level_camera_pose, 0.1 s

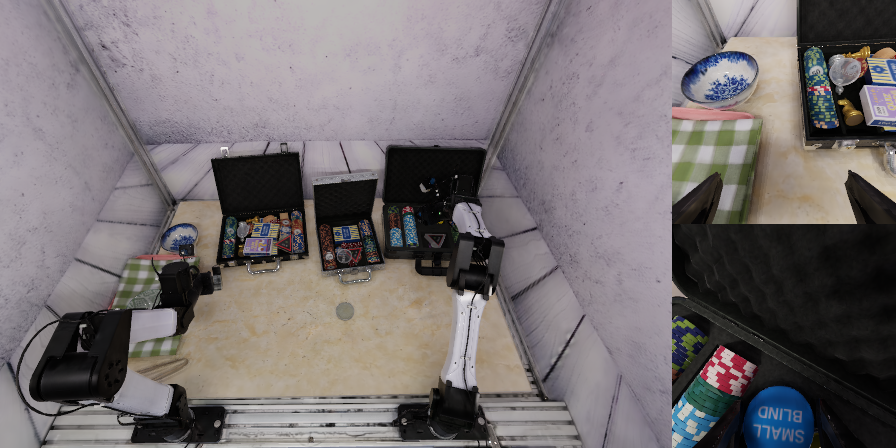R 310 815 762, -33 71 62, 89 1 46, 51. L -402 794 509, -15 48 86, 99 5 14, 89. Camera 884, 0 76 65, 100 0 0
R578704441467571562589501546051 L400699377485548586599505514089

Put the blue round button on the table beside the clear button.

R578704440467572561589502546042
